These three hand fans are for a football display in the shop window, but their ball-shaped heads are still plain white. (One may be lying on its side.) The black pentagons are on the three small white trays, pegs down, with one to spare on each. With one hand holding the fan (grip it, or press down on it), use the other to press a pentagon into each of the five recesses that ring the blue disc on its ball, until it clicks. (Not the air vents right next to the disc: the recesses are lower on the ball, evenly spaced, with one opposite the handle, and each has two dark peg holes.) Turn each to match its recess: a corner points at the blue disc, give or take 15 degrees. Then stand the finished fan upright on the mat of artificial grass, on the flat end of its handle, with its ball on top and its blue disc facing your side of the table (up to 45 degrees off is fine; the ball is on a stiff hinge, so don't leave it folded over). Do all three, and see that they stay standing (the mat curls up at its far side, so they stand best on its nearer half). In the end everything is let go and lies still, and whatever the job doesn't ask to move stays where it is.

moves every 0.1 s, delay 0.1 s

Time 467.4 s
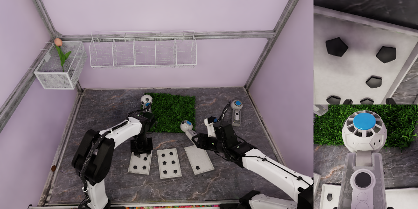C550 R545693358451568555585550514047 L481712345504599485599498513033

R500495502504506500490 L509515499
R501495503504505500490 L509512500
R501496504504504500490 L510509501
R502496506504503499490 L510507501
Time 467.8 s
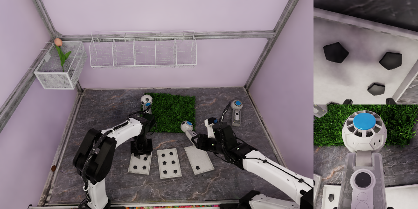C550 R545693357452568556585551511047 L480714344504599485599498513033

R501496506504502499490 L510507500
R501496505504502499490 L510506500
R501496505504502499490 L510506500
R500496505504502500490 L509505499
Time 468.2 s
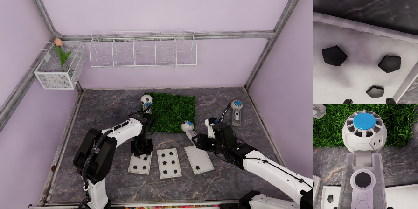C550 R546693357454568557586550510047 L481715345504599486599498513033

R499496504503501500490 L508503499
R499496504503501501490 L506501498
R499496504 L505500498
R499497503 L503500498
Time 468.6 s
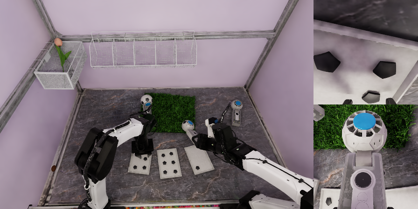C550 R546693358455567559586549510047 L482716345505599486599497513033

R499498501 L501500498
hold
hold
hold
